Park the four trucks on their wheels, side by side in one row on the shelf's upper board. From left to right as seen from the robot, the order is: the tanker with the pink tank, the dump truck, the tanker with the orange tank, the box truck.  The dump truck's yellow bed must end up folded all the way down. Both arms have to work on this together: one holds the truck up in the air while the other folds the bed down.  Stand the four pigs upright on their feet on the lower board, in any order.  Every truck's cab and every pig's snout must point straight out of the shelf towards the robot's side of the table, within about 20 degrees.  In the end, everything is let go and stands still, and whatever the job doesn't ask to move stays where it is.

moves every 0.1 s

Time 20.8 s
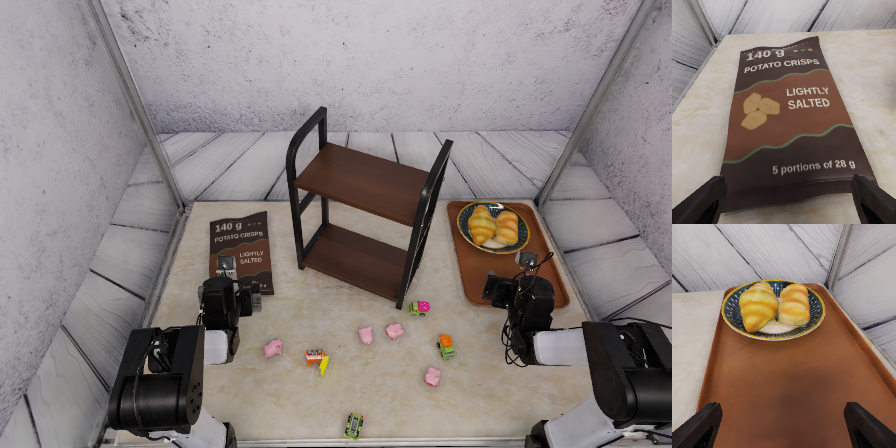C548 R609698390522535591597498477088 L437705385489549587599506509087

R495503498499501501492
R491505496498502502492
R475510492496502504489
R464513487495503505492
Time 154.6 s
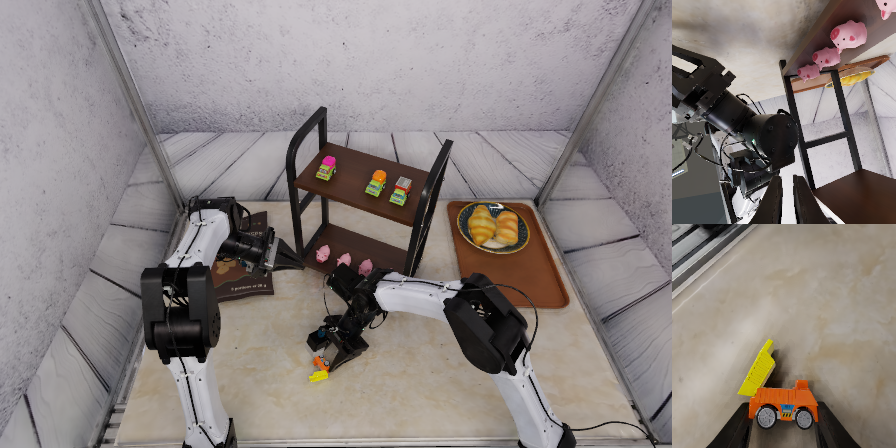C548 R494717341445572458440502580043 L481675380589546500512478597007

R501480503504499500490
R496471510511499503490
R491463517517498507490
R485458527527497511490
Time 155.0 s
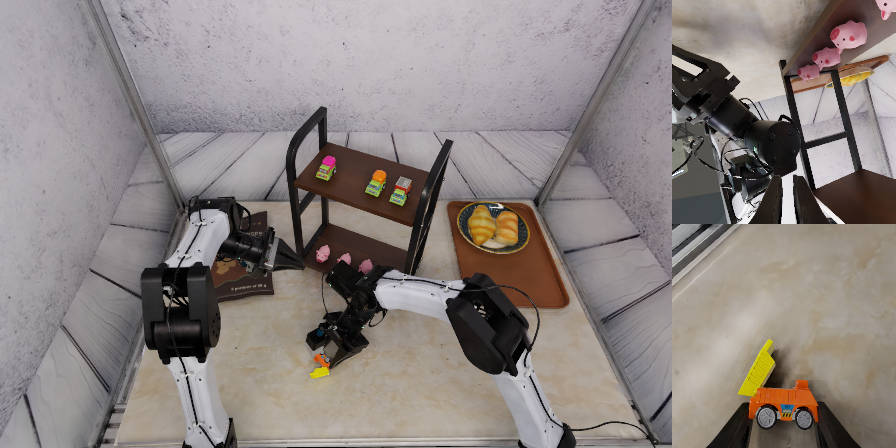C548 R494715343446576463441498580043 L481675380589546500512478597007

R479452537535496516490
R475453544542497518490
R475457547544498519490
R477465545544500518490
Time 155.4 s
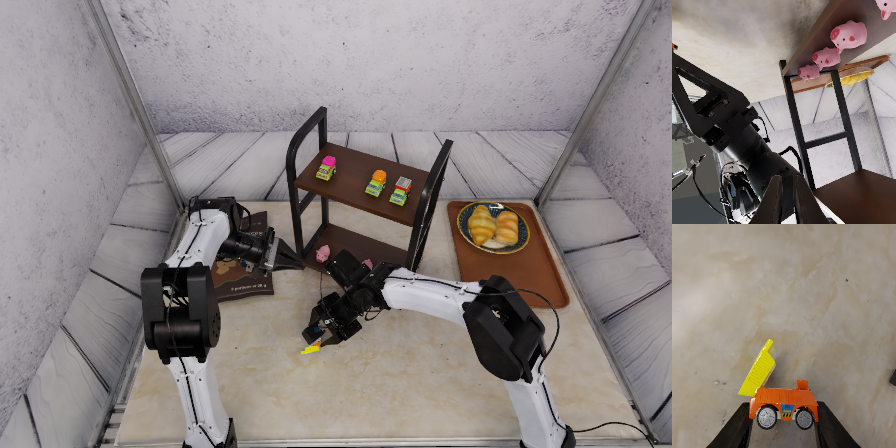C548 R489708354437577487442464573043 L481675380589546500512478597007

R478468546544501517490
R480464546545502518490
R481456546546504519490
R484444545547506520490
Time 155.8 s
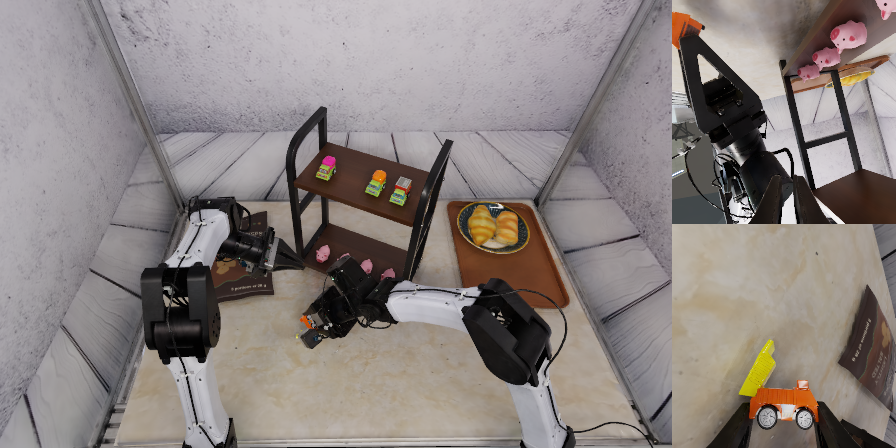C548 R486710364430570515447436556042 L481675380589546500512478597007

R486433544549508522490
R492422541550510523490 L500493498503500500500
R498415538550512524490 L500486497505500501500
R508407532550516525490 L500467491512500501500
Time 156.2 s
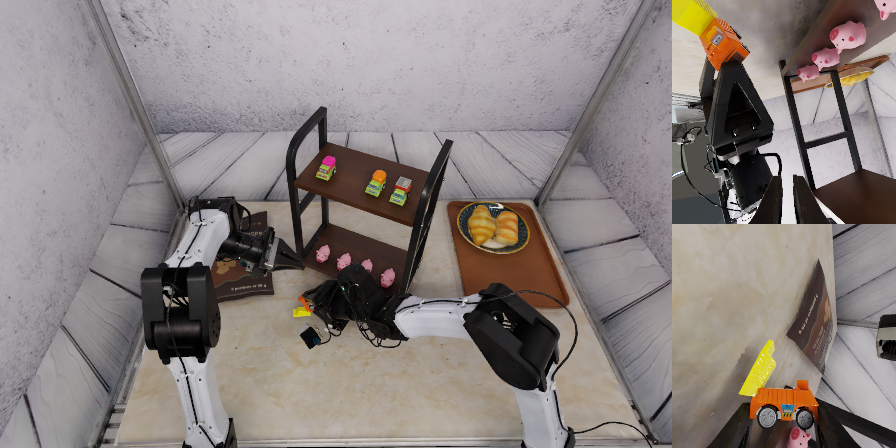C548 R485703374425550544461413531042 L481674380589546500512477597007

R515400527549518527490 L501448485518500501500
R526398517547520528490 L501441481520500501500
R534396511545521528490 L501446480518500501500
R538404504538519526490 L500481492506499500500
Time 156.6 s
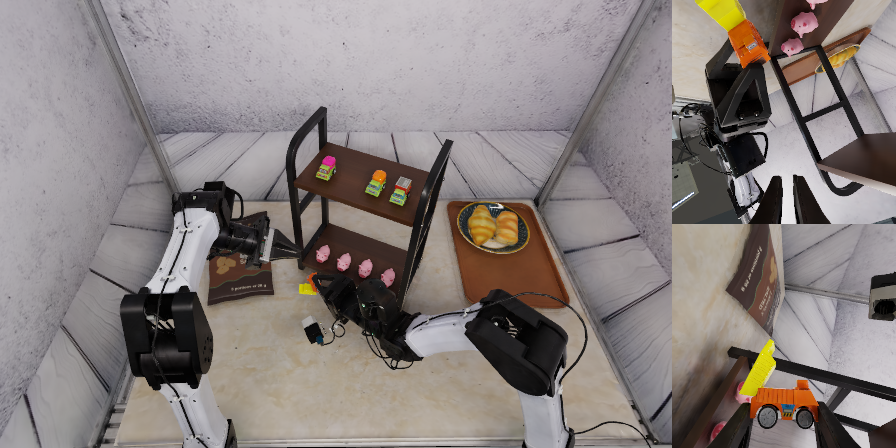C548 R491690378428518567478402503042 L481658375588547509512459590007

R538412499533517524490 L500512503495499500500
R531428497525512519490 L499538512486500499500
R523443495518509514490 L499553516481500499500
R515454495513505511490 L499547513483500499500
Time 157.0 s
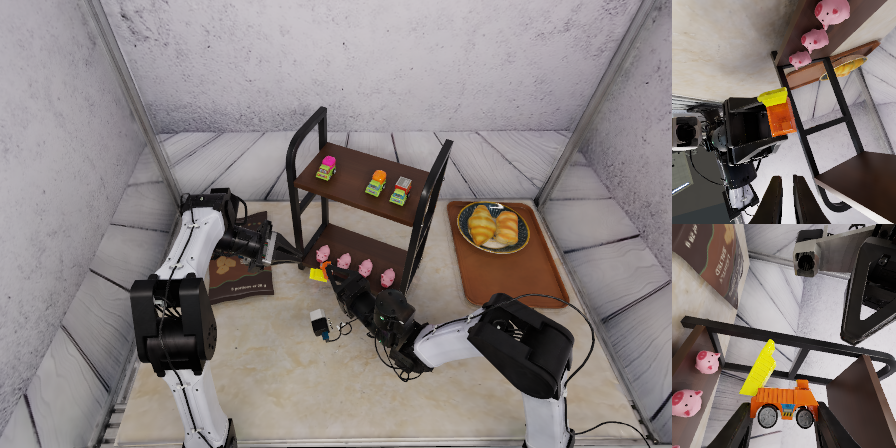C548 R497680379435499576488401488042 L481669379588547503512471595007

R511459496511504509490 L500531506489500499500
R509462496509503508490 L500510501496500499500
R508464496509502508490
R508465496508502507490
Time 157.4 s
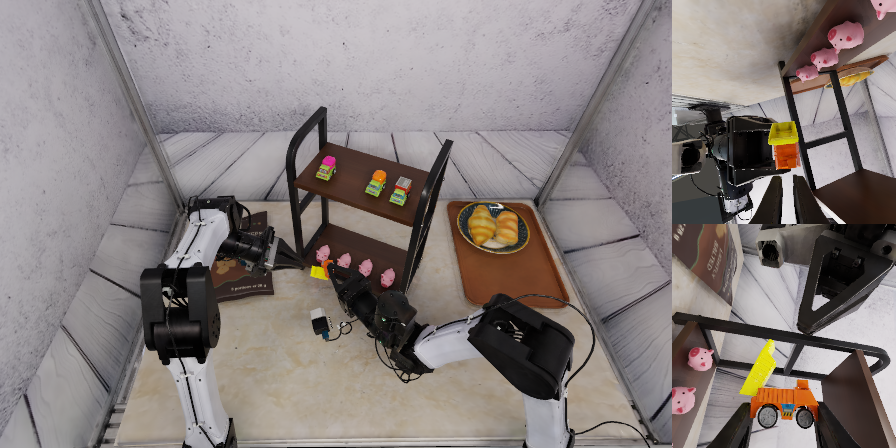C548 R498678378436496577489402486042 L481674380588547500512477596007

R508466496508501507490
R507469497507501507490
R504479498505501505490
R502492499502501502490
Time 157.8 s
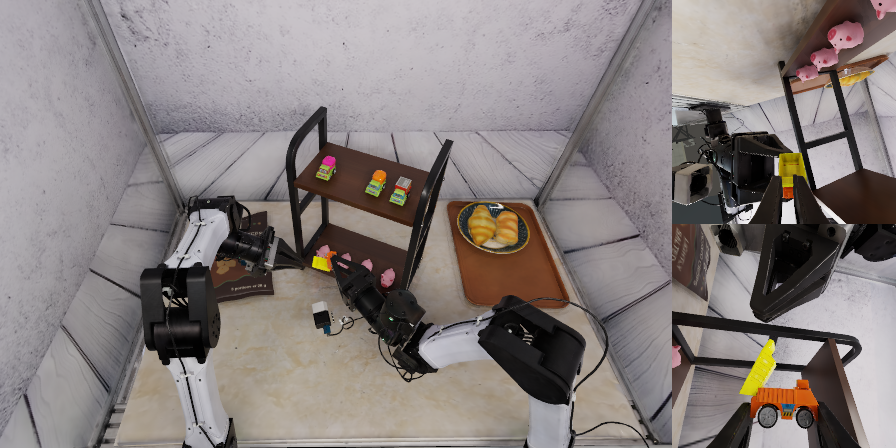C548 R500669378437487577495402480042 L481674380588547500512476596007

hold
R500504500
R500503500
R499503500
R499502500
R499502500
R499502500
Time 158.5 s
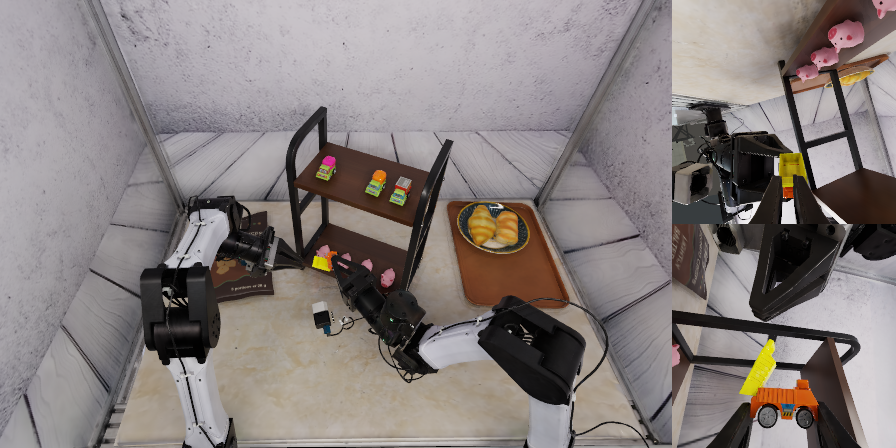C548 R500670378437487577495402479042 L481674380588547500512477596007

R499502501
R500502501
R500502501
hold
hold
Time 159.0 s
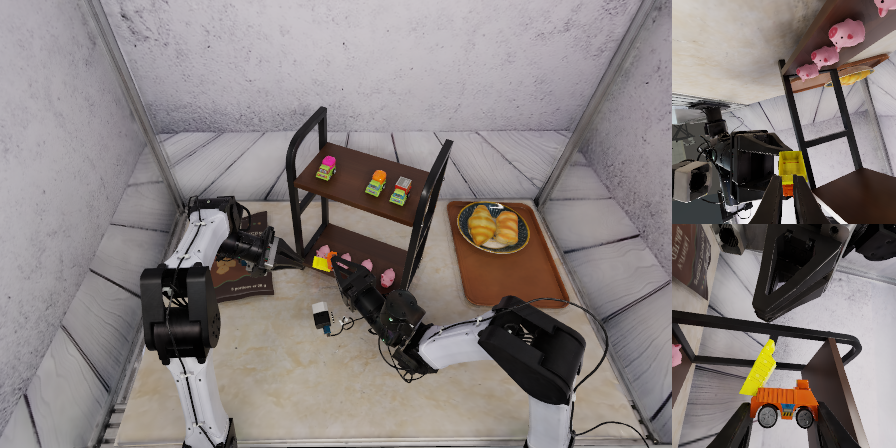C548 R500670378437488577495402480042 L481674380589546500512477597007

hold
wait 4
L504501501499499501500
L508502503498499502500
L516500503498500504500
